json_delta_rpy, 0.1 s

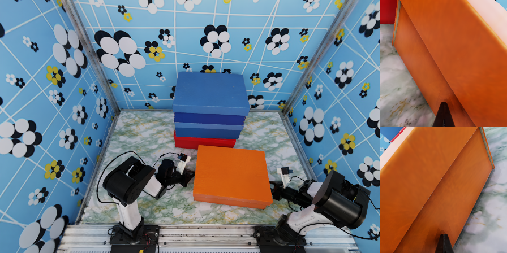R 214 -292 40, 58 71 -40, 45 -69 -57, 0. L 265 54 40, 38 -83 -41, -64 -56 53, 0. Camera -118 73 885, 63 0 -77, 1 -100 0

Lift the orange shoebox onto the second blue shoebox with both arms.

{"right": {"position": {"x": 1.4, "y": 0.5, "z": 11.0}, "rotation": {"roll": 0.2, "pitch": 0.0, "yaw": 0.2}}, "left": {"position": {"x": -1.3, "y": 0.4, "z": 12.7}, "rotation": {"roll": -0.4, "pitch": -0.1, "yaw": 0.0}}}
